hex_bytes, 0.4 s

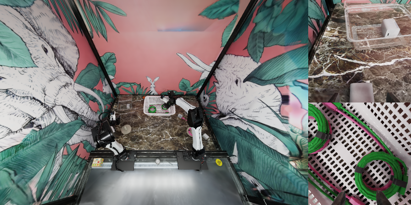R 139 803 606, -36 88 31, 66 0 75, 37. L -388 833 467, -2 46 89, 100 -1 3, 55. Camera 900, 1 77 63, 100 -2 0

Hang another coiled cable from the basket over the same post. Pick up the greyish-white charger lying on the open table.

7E57F78928057EA80B9888008008008008008006E6
